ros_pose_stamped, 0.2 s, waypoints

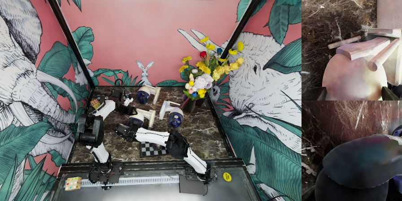R 266 163 74, 70 3 -71, 70 -22 68, 85. L 355 185 124, 19 -60 -78, -27 -80 54, 70. Camera -130 53 920, 62 0 -79, 6 -100 4
right_pose: {position: {x: 0.2660, y: 0.1629, z: 0.0737}, orientation: {x: 0.720, y: 0.581, z: 0.304, w: 0.227}}
right_gripper: {position: 0.0848}
left_pose: {position: {x: 0.3553, y: 0.1846, z: 0.1244}, orientation: {x: 0.938, y: -0.101, z: 0.136, w: 0.303}}
left_gripper: {position: 0.0705}

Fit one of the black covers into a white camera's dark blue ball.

right_pose: {position: {x: 0.2834, y: 0.1473, z: 0.0530}, orientation: {x: 0.723, y: 0.578, z: 0.285, w: 0.248}}
right_gripper: {position: 0.0439}
left_pose: {position: {x: 0.3373, y: 0.1922, z: 0.1010}, orientation: {x: 0.953, y: -0.085, z: 0.086, w: 0.279}}
left_gripper: {position: 0.0703}
